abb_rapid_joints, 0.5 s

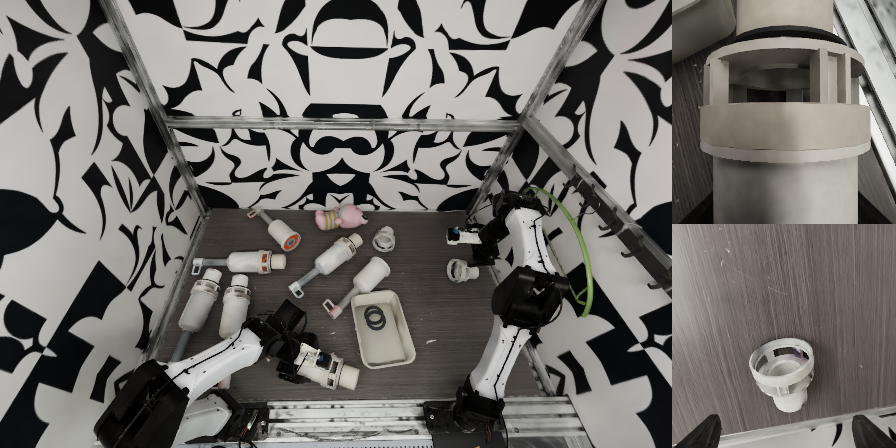R joints -17 123 124 -87 -12 -100, 416 -405 166, 13 16 -98, 99 -13 10, 80. L joints -38 72 33 -33 30 69, 127 95 49, -13 -55 -83, -93 35 -8, 71. Camera -91 66 900, 65 -5 -76, -3 -100 4
T_ROB_R: MoveAbsJ [-17.1,122.6,123.9,-86.8,-11.6,-100.2], vmax, fine, tool0;
T_ROB_R: g_MoveTo 79.7;
T_ROB_L: MoveAbsJ [-38.2,72.4,32.9,-33.2,30.5,69.3], vmax, fine, tool0;
T_ROB_L: g_MoveTo 71.4;

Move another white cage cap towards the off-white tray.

T_ROB_R: MoveAbsJ [-19.0,131.5,129.0,-87.4,-1.5,-109.4], vmax, fine, tool0;
T_ROB_R: g_MoveTo 79.9;
T_ROB_L: MoveAbsJ [-38.7,72.3,31.2,-32.2,28.0,68.8], vmax, fine, tool0;
T_ROB_L: g_MoveTo 57.4;
